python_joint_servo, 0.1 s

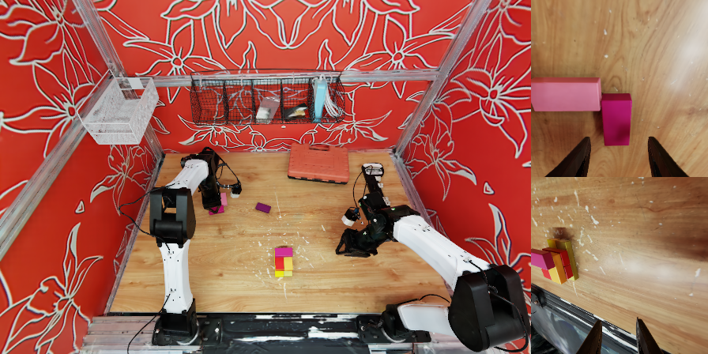R joints 13 77 49 -57 -26 14, 202 -181 99, -1 47 -88, -1 -88 -47, 33. L joints -5 129 105 -68 -1 73, 423 270 46, -3 1 -100, -97 -22 3, 50. Camera -107 53 869, 63 1 -78, -1 -100 -2
right.servo_j([0.229, 1.338, 0.849, -1.000, -0.461, 0.250])
right.gripper.move(0.033)
left.servo_j([-0.085, 2.257, 1.840, -1.187, -0.015, 1.282])
left.gripper.move(0.050)

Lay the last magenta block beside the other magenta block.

right.gripper.move(0.032)
left.servo_j([-0.085, 2.263, 1.801, -1.123, -0.009, 1.282])
left.gripper.move(0.051)
